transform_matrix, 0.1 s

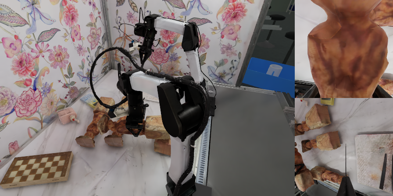R 368 -300 236, 15 46 -88, -11 -87 -47, 2. L 234 122 135, -1 1 -100, 24 -97 -1, 77. Camera 11 595 675, 28 -75 -59, -94 -34 -1
right matrix: 0.983 -0.107 0.150 0.368 -0.165 -0.874 0.458 -0.300 0.082 -0.474 -0.876 0.236; gripper: 0.002
left matrix: 0.970 0.243 -0.006 0.234 0.243 -0.970 0.005 0.122 -0.004 -0.007 -1.000 0.135; gripper: 0.077

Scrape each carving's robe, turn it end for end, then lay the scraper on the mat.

right matrix: 0.983 -0.107 0.149 0.368 -0.165 -0.874 0.458 -0.299 0.081 -0.474 -0.877 0.236; gripper: 0.000
left matrix: 0.999 -0.034 -0.005 0.234 -0.034 -0.999 0.015 0.109 -0.006 -0.015 -1.000 0.137; gripper: 0.036
